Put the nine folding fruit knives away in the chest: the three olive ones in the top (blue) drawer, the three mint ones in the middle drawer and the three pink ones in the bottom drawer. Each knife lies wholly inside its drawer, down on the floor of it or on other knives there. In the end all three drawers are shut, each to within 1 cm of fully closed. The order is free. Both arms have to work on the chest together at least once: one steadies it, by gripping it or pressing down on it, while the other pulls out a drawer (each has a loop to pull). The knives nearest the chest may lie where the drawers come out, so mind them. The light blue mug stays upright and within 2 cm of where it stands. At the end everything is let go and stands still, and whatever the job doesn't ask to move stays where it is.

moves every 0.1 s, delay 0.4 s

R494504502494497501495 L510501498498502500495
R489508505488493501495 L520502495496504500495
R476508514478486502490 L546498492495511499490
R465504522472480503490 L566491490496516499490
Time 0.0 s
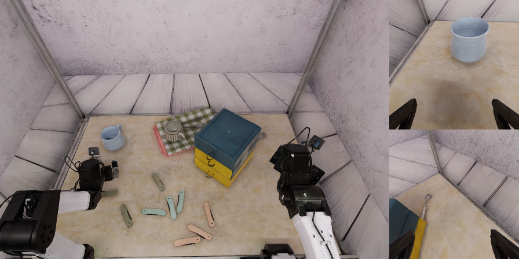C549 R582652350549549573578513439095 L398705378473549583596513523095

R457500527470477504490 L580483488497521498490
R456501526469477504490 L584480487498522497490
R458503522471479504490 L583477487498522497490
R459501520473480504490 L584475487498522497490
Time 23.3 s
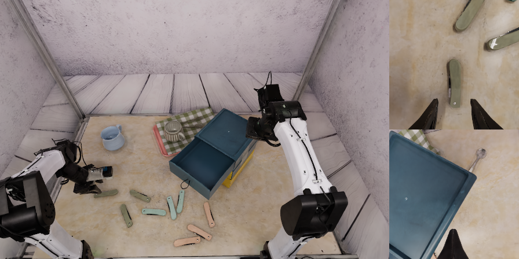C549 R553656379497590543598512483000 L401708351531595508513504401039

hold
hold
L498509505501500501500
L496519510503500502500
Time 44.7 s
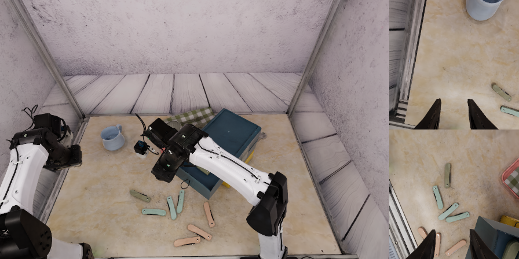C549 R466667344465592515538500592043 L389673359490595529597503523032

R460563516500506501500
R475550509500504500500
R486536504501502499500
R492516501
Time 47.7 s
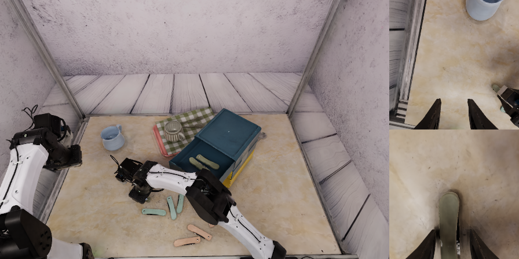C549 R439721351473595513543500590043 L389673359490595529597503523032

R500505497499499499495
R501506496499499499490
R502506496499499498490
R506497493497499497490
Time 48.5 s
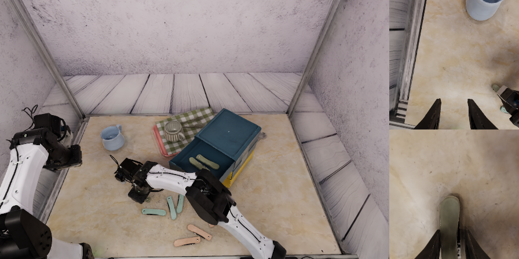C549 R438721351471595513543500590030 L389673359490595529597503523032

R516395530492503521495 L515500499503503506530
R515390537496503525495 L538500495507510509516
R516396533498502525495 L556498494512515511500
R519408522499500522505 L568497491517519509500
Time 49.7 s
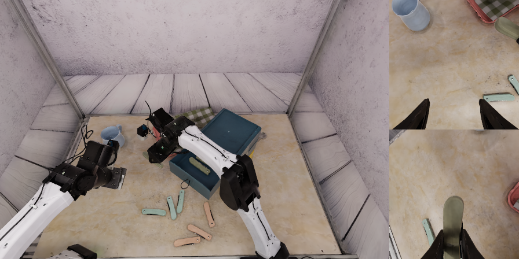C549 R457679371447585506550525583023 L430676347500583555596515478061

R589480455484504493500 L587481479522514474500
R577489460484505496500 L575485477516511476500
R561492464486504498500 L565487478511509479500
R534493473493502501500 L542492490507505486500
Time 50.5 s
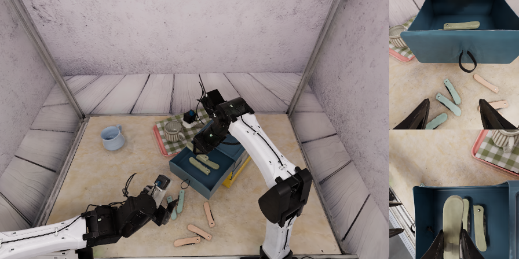C549 R500659363456589507564526573023 L478679328549554569579506439061

R499481494504498505500 L503494505502498497500
R499481494504498505500 L502495504501499497500
R499481494504498505500 L502496504
R499483494504498505500 L501496504
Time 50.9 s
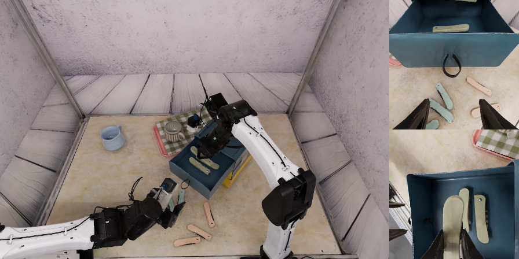C549 R502662360457590504565528571023 L482679327552552568578505437061

R500486496503499504500 L501498503
R500493498 L500499502
L500499500
R499502502
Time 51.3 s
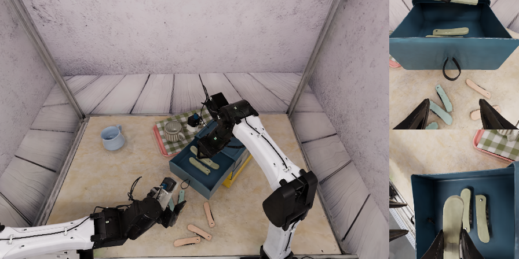C549 R502660360455589505564528572023 L483678328552550569578504438061

R500502502
R500502502
R500502502
R499502502
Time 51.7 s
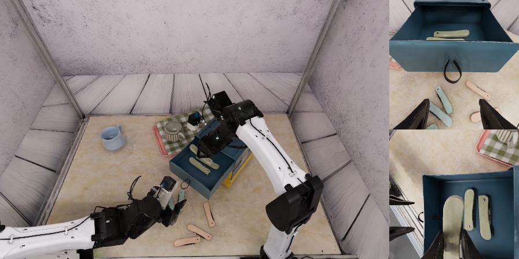C549 R502657358452588506562528573023 L483678329552550569578504438061

R499502502
R499502502
R500502502
R500502502
R500502502
R500501501
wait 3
R496504504502500500500
R492508508503501501500
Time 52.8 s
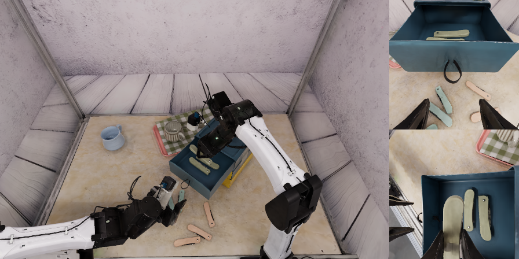C549 R502657358453588506562529573023 L483678329552550569578504438061

R488521508504501501500
R485534507
R485539500
R486531499502501501500
R490523497503502501500
R493516496503502501500
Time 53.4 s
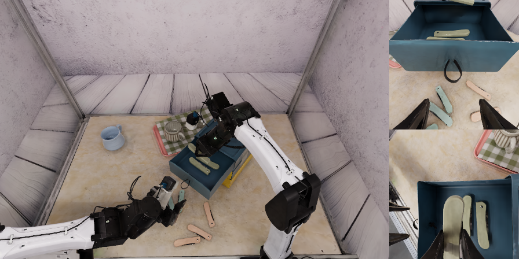C549 R499661361452587507562528574023 L483678329552550569578504438061

R496508495503502500500
R499504494502501500500
R501500495
R503499494
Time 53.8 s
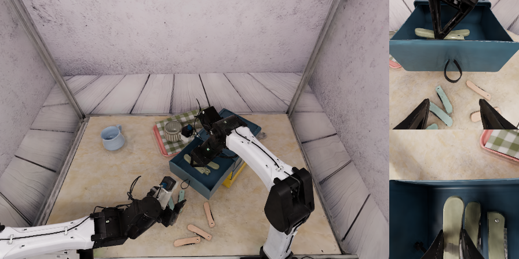C549 R495674360453588504561529573023 L483678329552550569578504438061

R503498493501501499514
R504498492500501499513
R508492489498500498509 L501500500
R513487487497500497500 L502499500
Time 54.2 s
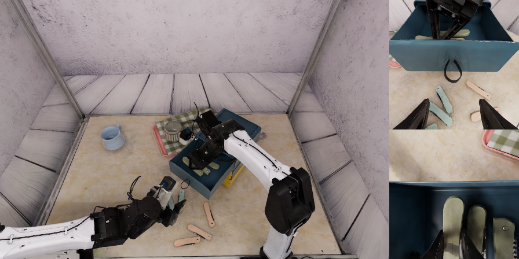C549 R494677359452588505561529574023 L483678329552550569578504438061

R521469486496500496500 L508498506501501499500
R527453487496501496500 L514497512
R535451491499504495500 L525496523
R541462491499507493500 L533492531501503498500
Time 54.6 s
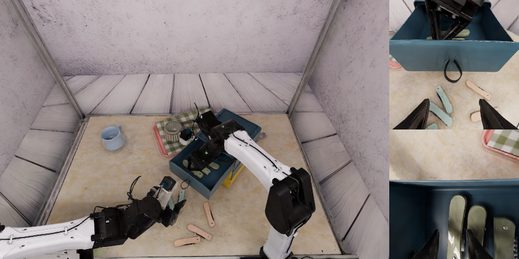C549 R494677359453588504561530573035 L483678329552550569578504438061

R557481484499515488500 L536489535502504497500
R570487482501523485500 L535490533502504496500
R584487478506531484500 L533491531502504497500
R591488476510538483500 L533493530502504497500
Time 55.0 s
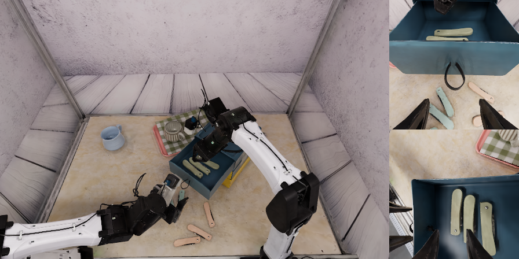C549 R500662360453588507563528572035 L485680333550552570580505440061

R588494476512540485500 L533492531502504497500
R580496479514540487500 L533493532502504497500
R558500485512531491500 L533493532501504498500
R538502490508522494500 L533494533501503498500
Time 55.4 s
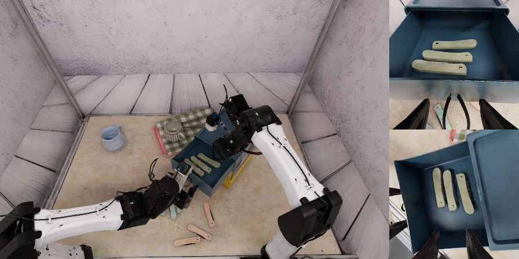C549 R520656357465592520580518557035 L494680343549552570580505440061

R520504496504512496500 L532495532501503498500
R510506498501506497500 L531496532501503499500
R506505499500504498500 L528497529501503499500
R506504498500503498500 L525497527501503499500
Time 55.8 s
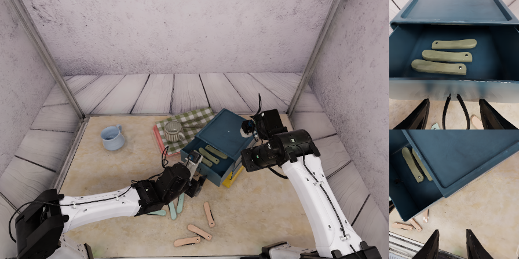C549 R542654349485590541596503528035 L502680354549552569580504440061

R506504498500503498500 L520498522501503499500
R506504498500503498500 L517498519
R506504498500503498500 L514499514
R506504498500503498500 L511499511
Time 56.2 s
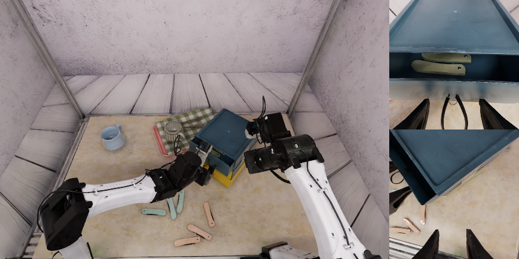C549 R544654348487590543597502524035 L510680363550552570580504440061

R505503499501503498500 L508500507501502499500
R504501499 L506500506
R502499500 L506500506
L506500505
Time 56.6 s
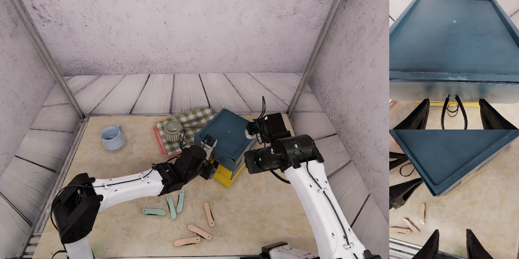C549 R544655348488590542597502524035 L514679368550551570580504440061

L506500505
L506500505
L505500505
L503500503
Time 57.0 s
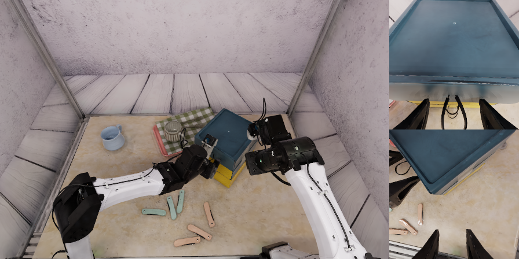C549 R545655348490590543598500521035 L514679368550551570580504440061

L502500502
L502499501
L501499501
L501499501
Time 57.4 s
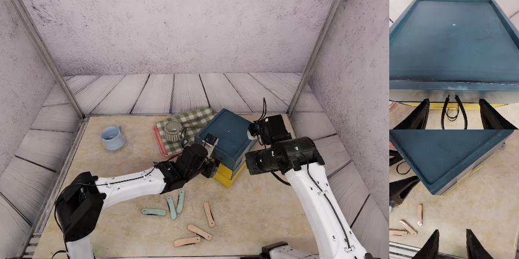C549 R545655348491589544598500521035 L515679369551551569579504439061

L501499501
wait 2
L496498495
L491498489501499500500
L476502477499499502500
R500501500499501501500 L462506465497499504500
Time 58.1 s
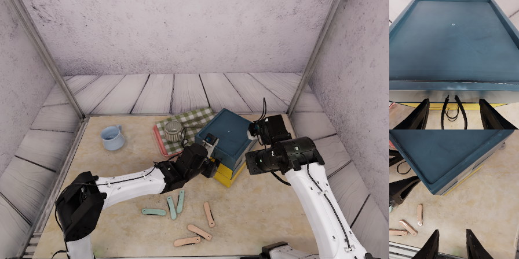C549 R545655348491589544598500521035 L515679370551551569579504439061

R495505501497505502508 L441513464493497510500
R490509502496510503508 L430517470490495514500
R473521505492515503505 L418529480484492519500
R459531506490519502500 L406542487479489523500
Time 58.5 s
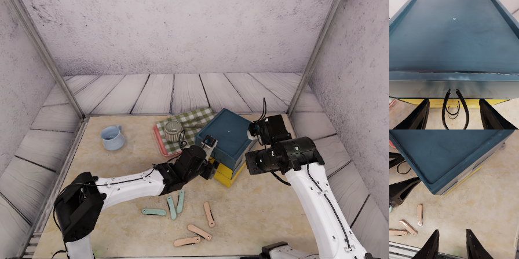C549 R545655348491589544598500521035 L512682368551552569579504439061

R444541507490519500500 L401546494476486522500
R439546508492518498500 L402545494474485519500
R435544507497515498500 L407540495473484514500
R434542507501513498500 L409537495472482510500
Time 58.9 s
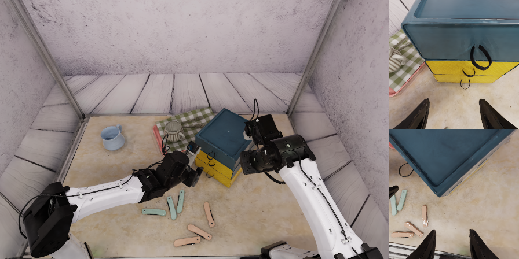C549 R540658348491592539599503514043 L494683362543560568581507442061

R434542506503512500500 L412534493470481507500
R434543506504513501500 L415531492469480503500
R437546506505514502500 L423527492471480500500
R438548505505515503500 L428525491473480498500
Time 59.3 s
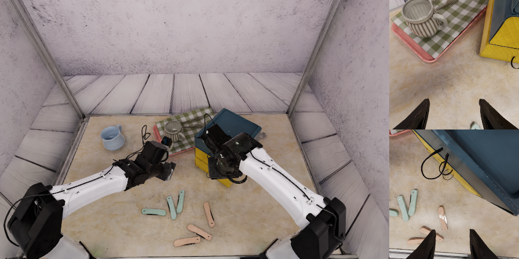C549 R517674349497596529600501506043 L466693369520577560591509459061

R447544505505513504500 L447520488479485498500
R455541505506511504500 L464514487484490498500
R475530505504507501500 L484508485489496499500
R490523504503503498500 L496504484492499500500
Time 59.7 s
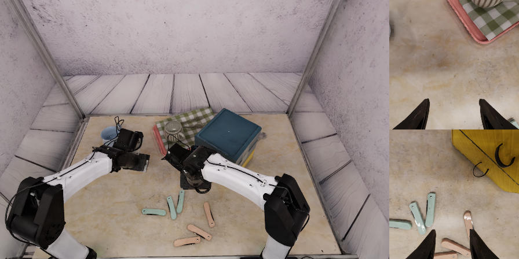C549 R496691348501596528600499498043 L437699376506589545598502482061

R500511504502501497500 L501503483493501500500
R503505503502501497500 L501503482493501501500
R506504501501501496500 L501504482493501501500
R507504501501501496500 L501504482493500501500
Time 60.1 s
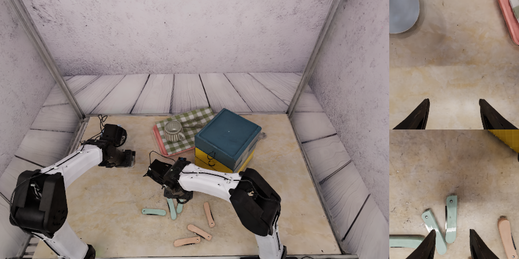C549 R483706347502596529600501491043 L425702378503593537600499495061

R507504500501500495500 L501504482493500501500
R507504500501500495500 L500503484493500501500
R507505500501500496500 L500502487495500500500
R506504499500500496500 L501500491497500500500
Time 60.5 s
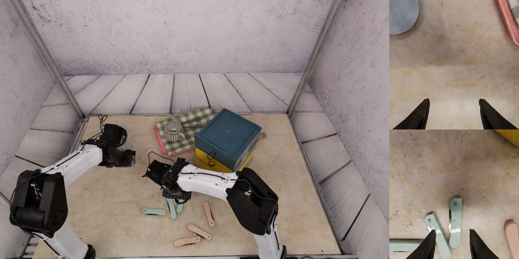C549 R482707348501596530599502490043 L425702378503593536600499495061

R505503498 L501499495
R502501498 L501498498
L501497499
L501497500
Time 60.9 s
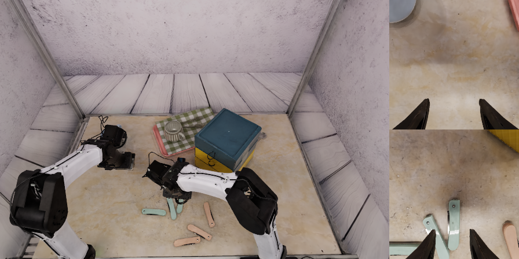C549 R483707349503595531599501490043 L424704375502595531600499495061

L501498500
hold
hold
hold
